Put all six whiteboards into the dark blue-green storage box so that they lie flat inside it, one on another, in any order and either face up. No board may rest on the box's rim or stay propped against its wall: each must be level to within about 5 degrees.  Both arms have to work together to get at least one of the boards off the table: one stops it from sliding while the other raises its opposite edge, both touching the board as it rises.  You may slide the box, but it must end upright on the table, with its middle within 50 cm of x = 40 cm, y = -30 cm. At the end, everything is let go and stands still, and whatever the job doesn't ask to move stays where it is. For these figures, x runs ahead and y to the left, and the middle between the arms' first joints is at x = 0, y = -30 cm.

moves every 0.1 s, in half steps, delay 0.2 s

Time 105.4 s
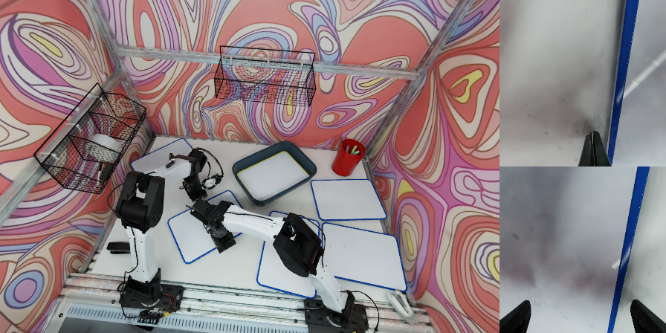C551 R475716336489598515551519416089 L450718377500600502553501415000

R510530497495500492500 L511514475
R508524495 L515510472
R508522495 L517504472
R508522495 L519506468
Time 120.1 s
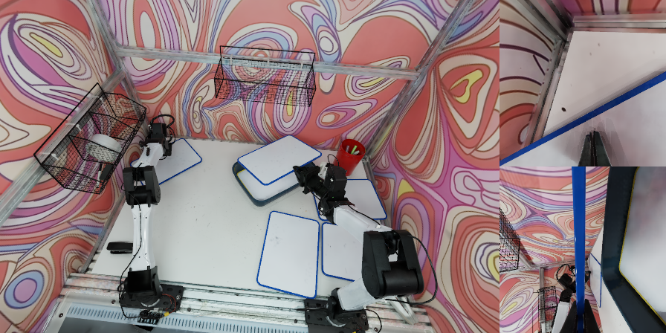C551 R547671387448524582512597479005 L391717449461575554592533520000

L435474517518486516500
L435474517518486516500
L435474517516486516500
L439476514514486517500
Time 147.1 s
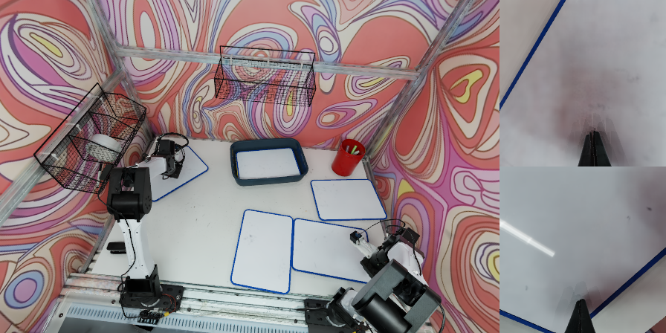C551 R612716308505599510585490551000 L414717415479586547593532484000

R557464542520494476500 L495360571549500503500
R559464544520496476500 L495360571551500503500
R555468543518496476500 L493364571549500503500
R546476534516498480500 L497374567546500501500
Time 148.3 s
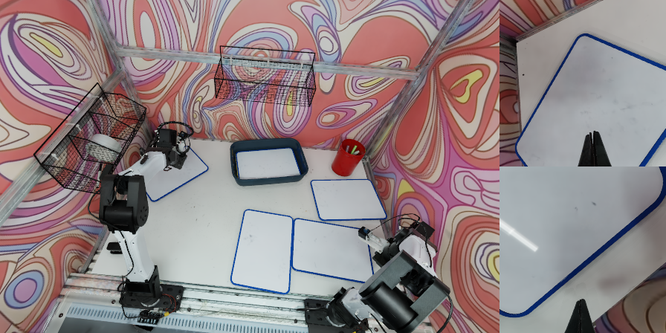C551 R623711313509599513576485563000 L424695416488579560591533474000

R496518484485490508500 L565452487506522495500
R494524484488496505500 L567454487504524496500
R494530484490498503500 L579450482504528496500
R495526486492500503500 L565452491506522495500
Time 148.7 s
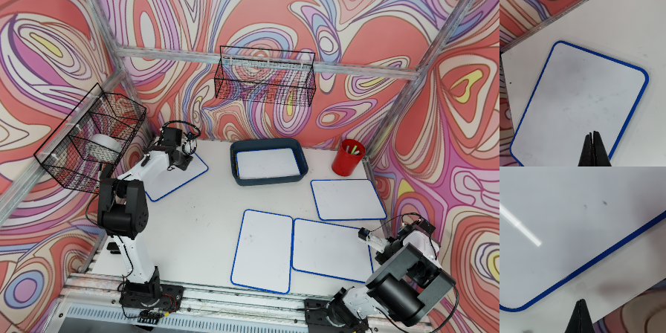C551 R623712313505600509571491570000 L434691411496581558587531462000

R494528484492500503500 L567452491505522493500
R492530485490502503500 L569454489505524493500
R490534483490502503500 L581454482503528494500
R490532483490502503500 L565460489506522495500
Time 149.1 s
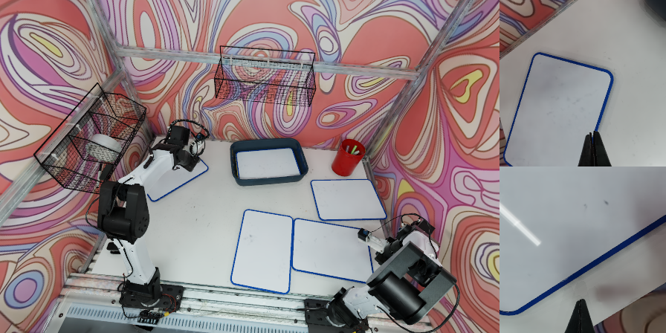C551 R624714313505599509570490570000 L444687407504583556582528451000

R490530485492502503500 L571458489505522493500
R493530487492502503500 L573462487503524494500
R490532485492502503500 L585462481503528494500
R490530485490502505500 L567466487505522493500
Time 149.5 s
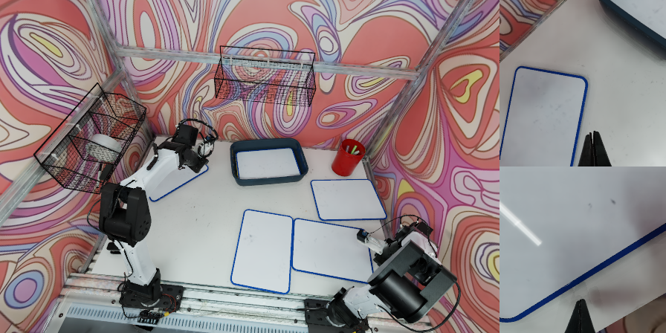C551 R624716313505600508570491570000 L454684403512585552576526441000

R490528485490502505500 L571470485503522494500
R490528485492502505500 L573472483501524492500
R490526485492502503500 L587470481503526492500
R490524485492502503500 L571476491503522492500
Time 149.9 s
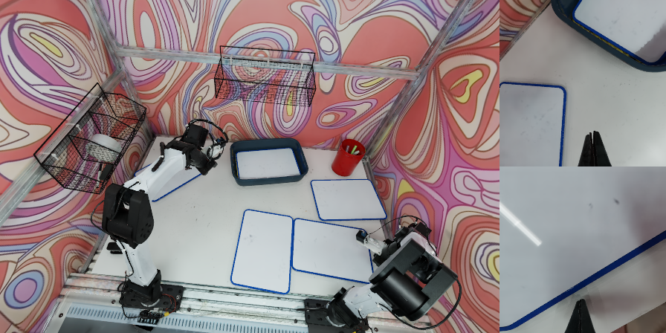C551 R624718313504600508570491570000 L465682398519586547568523431000

R488522483492502503500 L575488486501522492500
R488522483492502503500 L577494486499524492500
R488522483490502505500 L589500483497526494500
R488520485490502505500 L573506490497522494500
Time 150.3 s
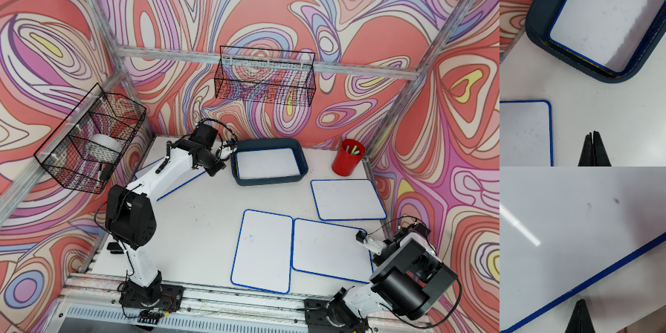C551 R624718313505600508570491570000 L475678393526586544560521423000

R484516486492500505500 L577518488495524494500
R479514488492498505500 L577526484493524495500
R473514489492498505500 L589528483493526495500
R473514487492498505500 L575522490495522494500
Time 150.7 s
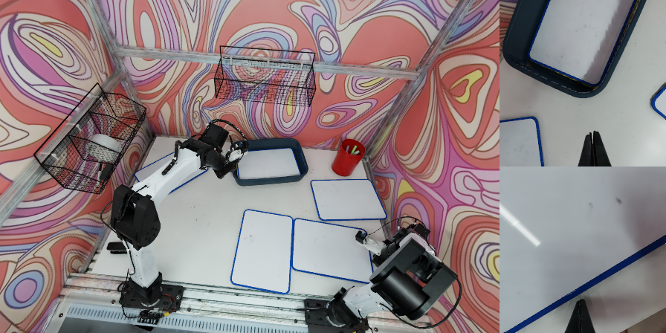C551 R624719313505600508570490570000 L486677388533586538551518416000

R465514490492496505500 L581524488495524494500
R455514491493494507500 L581528486495524494500
R445514492493494509500 L591532483495528492500
R447514491493496511500 L573532488495522494500
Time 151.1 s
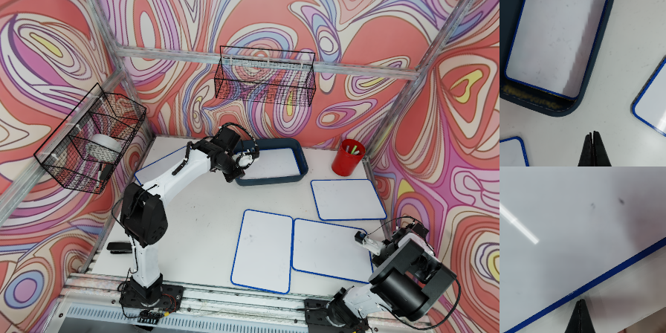C551 R624719313507599508569489571000 L497679384538587531540515410000

R441514492493496511500 L577536484495524494500
R435514493493494513500 L579538486495524492500
R425514494493490515500 L591542483493528493500
R433514491493492515500 L575538488495522492500
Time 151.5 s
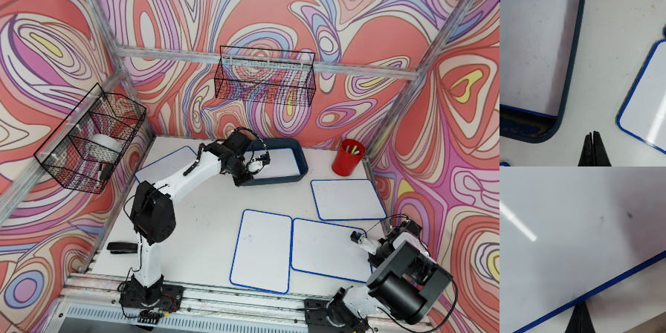C551 R621719314510599507566488574000 L506682380542588524530512405000

R431514489494494517500 L577544484493524493500
R427514489494492517500 L577548482493526493500
R419514490494490517500 L589552481493528493500
R428514487494492517500 L571548485495522494500
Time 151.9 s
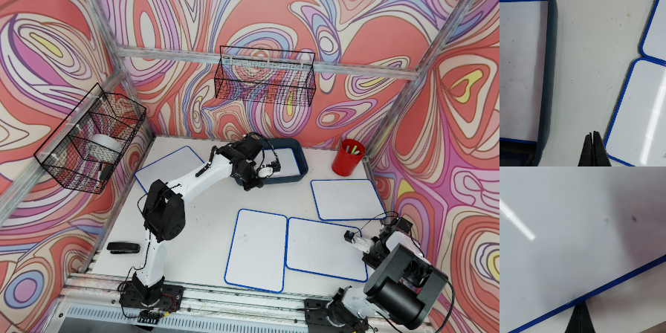C551 R615719316511599508562487578000 L517687376546588515517508402000

R430514485494492517500 L570556479493524495500
R428514485492492517500 L570558481493526493500
R420514488492490517500 L583566482493530493500
R430514485492492517500 L565560485493524493500
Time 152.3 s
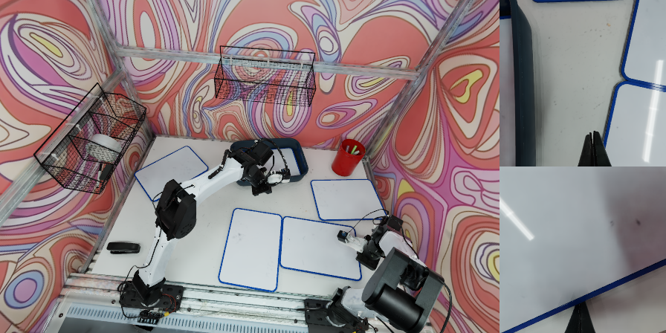C551 R611719317511599508558487580000 L526692372547588508507505400000

R424514484492490517500 L552558483493524495500
R414514485492486517500 L541552486493522495500
R400514488492480517500 L543550492493524493500
R398514486490480517500 L543558490491526493500
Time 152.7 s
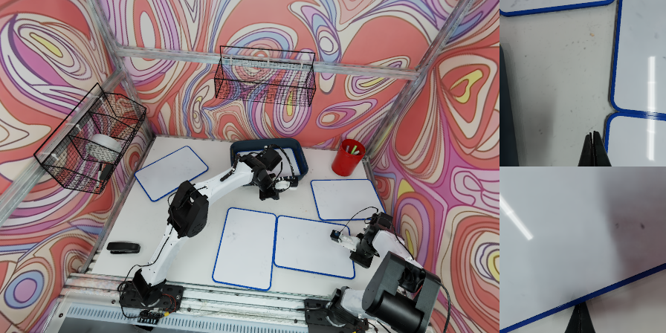C551 R605719319510599509552487584000 L534699369548588500495502400000

R402514486490482517500 L533572491491520495500
R402512486490482517500 L523582490494514497500
R404512486490482517500 L517580490496508496500
R404512486489482515500 L516578494498506496500
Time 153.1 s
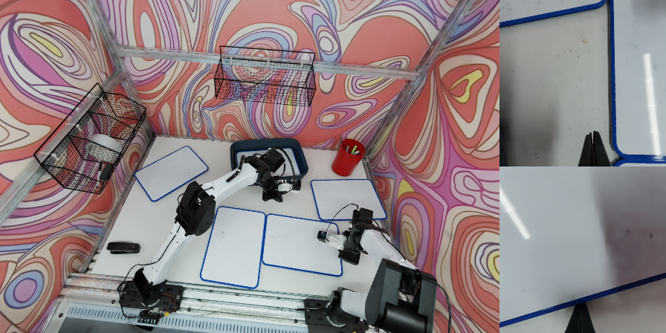C551 R594719321509599510540487591000 L537704369549587493486500401000

R406512485489482515500 L518562498497504494500
R410512487489482515500 L520546502499504494500
R420512488489486513500 L520540500497504494500
R427510489491488513500 L516540498498504496500
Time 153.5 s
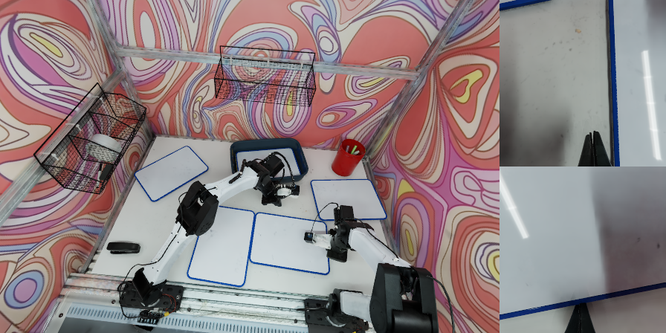C551 R582719323507599510528488595000 L537709368549587492485500401000

R436510488491490513500 L516540496496504496500
R442510488491494515500 L514540499496502496500
R500500500500500500500 L500500500500500500500
R500500500 L500500500
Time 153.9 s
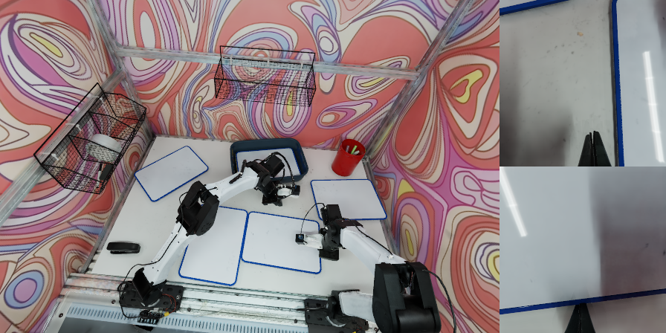C551 R576719324507599510521489597000 L538711368550586492484500401000

R506500499 L500488500
L500488502
L498488502
L498488502
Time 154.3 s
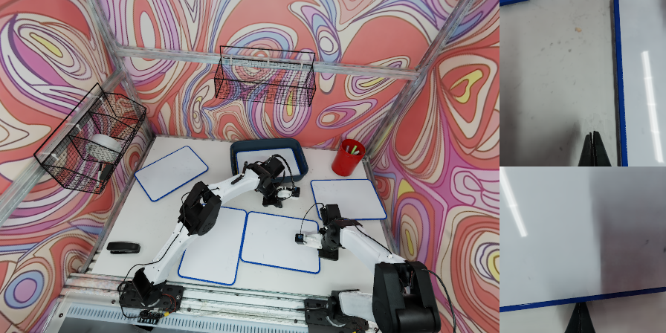C551 R576719324507599510521489597000 L539713368550586491483499401000

L498488502
L498488502
L498488502
L498486504
L498484504
L500484504
L500484504
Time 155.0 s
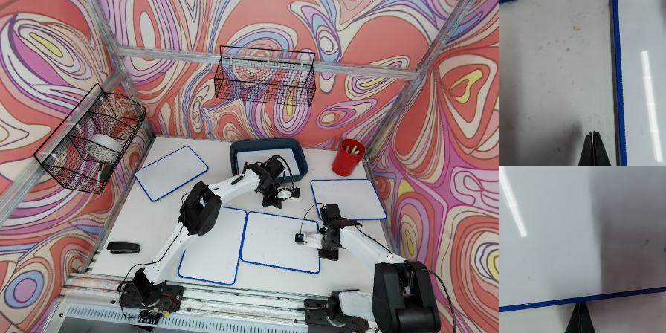C551 R576719324507599510521489597000 L538714368549586490483499401000

L500486502502500498500
L500488500500500498500
L500492498
L500496496
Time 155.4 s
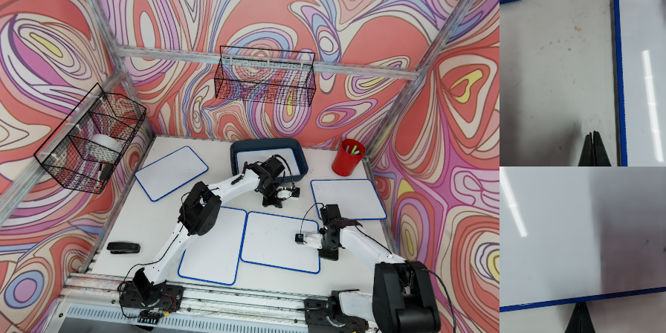C551 R576719324507599510521489597000 L538713368549587491484499401000

hold
hold
hold
hold
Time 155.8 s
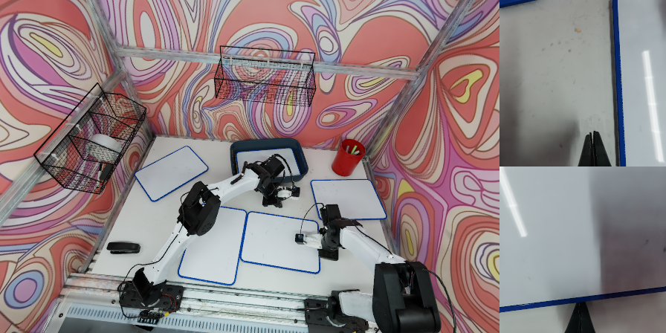C551 R576719324507599510521489597000 L538713368549586491484500401000

R504490500
R510468497
R512456497
R508460503
R503472508
R503486506
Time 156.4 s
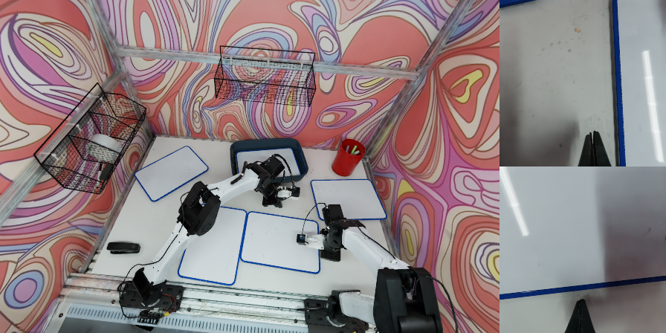C551 R577716322508599509521489597000 L538713368549586491484500401000

R503488506
R501488510
R501488512
R501490512
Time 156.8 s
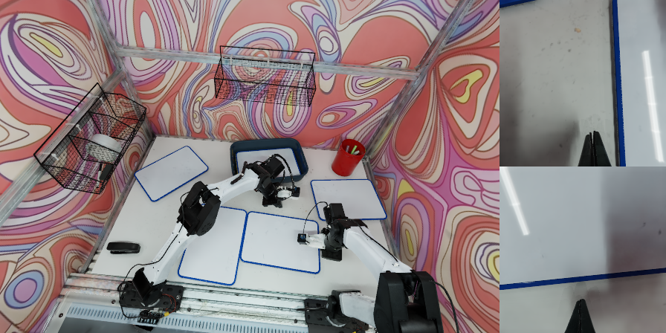C551 R577715322508599508521490597000 L538713368550586491484500401000

R501492508
R500498504
hold
hold
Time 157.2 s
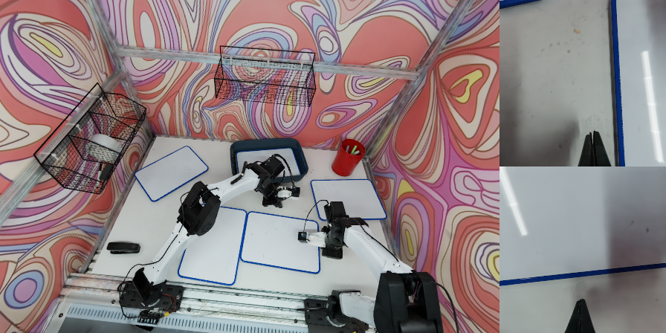C551 R577713323508599510521489597000 L538712368550586491483499401000

hold
R492478499502500502527 L505478493
R486456497502498502527 L509454485
R461442492504498502540 L512454481500498498500
R440440486504498502528 L516458482
R435454476500500502518 L513472487502496496500
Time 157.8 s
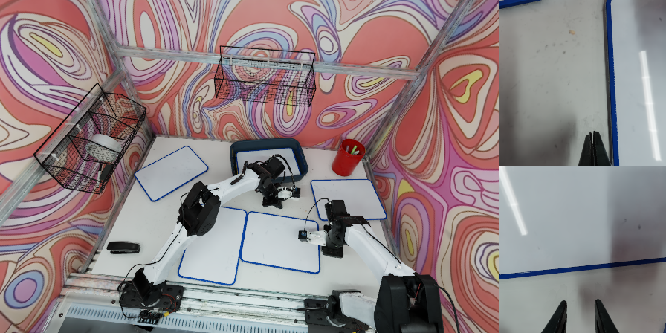C551 R576710324507599511520488597031 L539711366549587490483498401000

R435468470496504500531 L506506495
R431476471498508500527 L500536500
R433482475500508500515 L499548506
R431488477502512500510 L501546508
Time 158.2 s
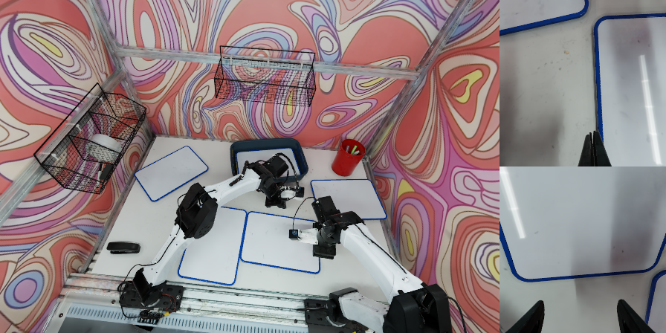C551 R565702322505599513514486598073 L541706363551585491483500401000

R430490481502512498509 L505542512
R430494483502512498505 L505540512
R428502485504512500500 L503534510
R426506485504512500500 L503530508
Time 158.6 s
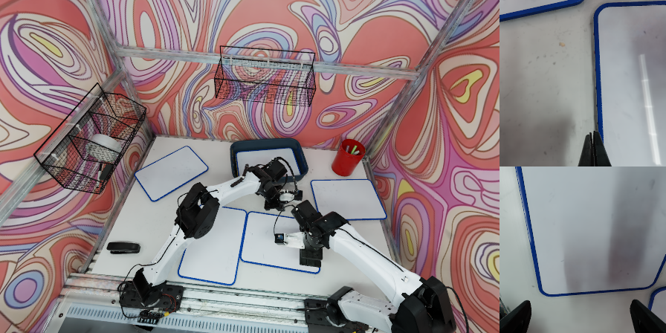C551 R550699318504599513511487598089 L540711363551585491483500401000

R431508489506512499500 L503526508
R435520497508512501500 L501526506
R446530502508512503500 L501526506
R458532502508510503500 L499528506
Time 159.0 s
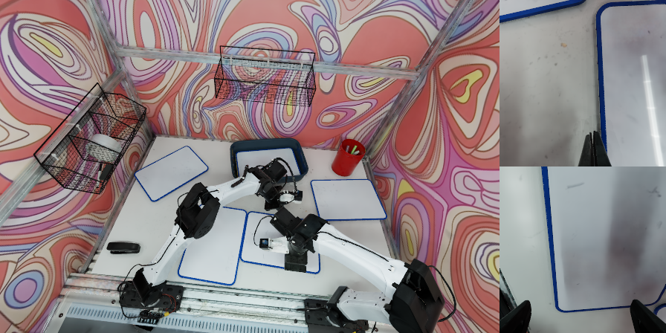C551 R541701314505599512511487599089 L541711363552585491483500401000

R474536505508508503500 L498526504
R486540505506506501500 L498526504
R496542502506506499500 L496528502496498504500
R498538502504504500500 L496524500
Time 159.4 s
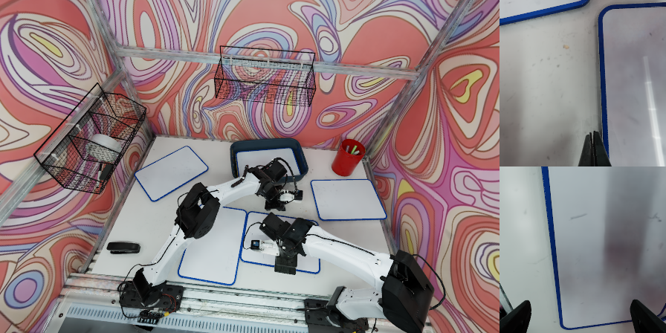C551 R535705314503599514514486598089 L541711363553585492484501401000

R498532502 L498512502
R498530502
R498530502 L500494502
R500532500 L500494502
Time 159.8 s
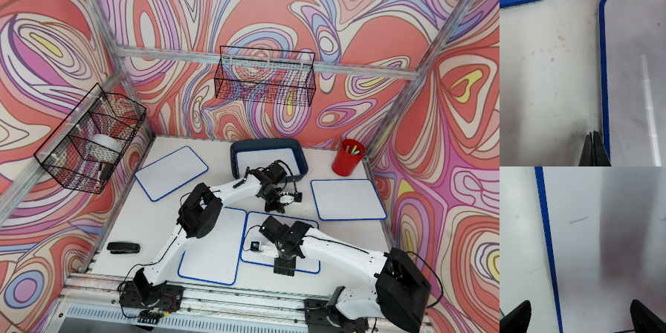C551 R534708314503599514515485598089 L541715363551585491484498401000

R500530500 L500494502
R500524500 L500494502
R500518500 L500494502
R502514500 L502496502
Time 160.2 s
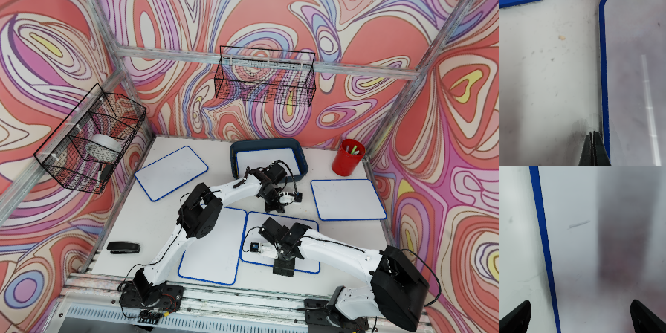C551 R534711315503599515515485598089 L541715363551585491484498401000

R504512498 L500496502
R504514498 L500496502
R504510498 L500496502
R500506500 L502496500
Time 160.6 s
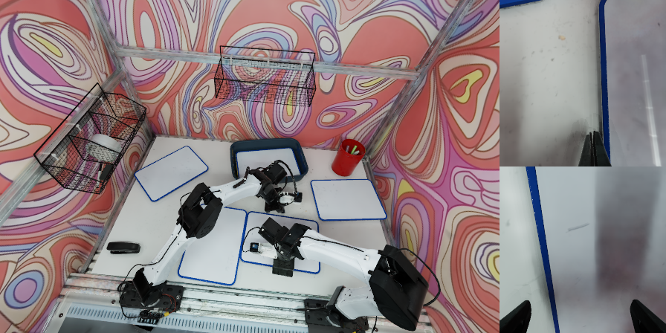C551 R534712315503599515515485598089 L541715363551585491484498401000

L502496502
L500496502
L500496502
hold
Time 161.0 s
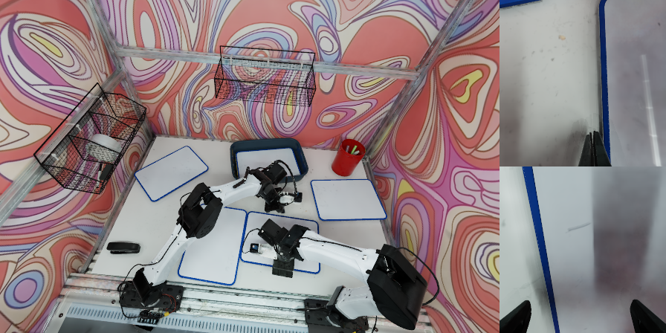C551 R534713315504599516516484597089 L541715363551586491484499401000

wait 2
R502508498 L500502500
R502514498 L500506500
R502520498 L500512500
R498518500 L500518500
R496516502 L500524500
R494516505 L498530496
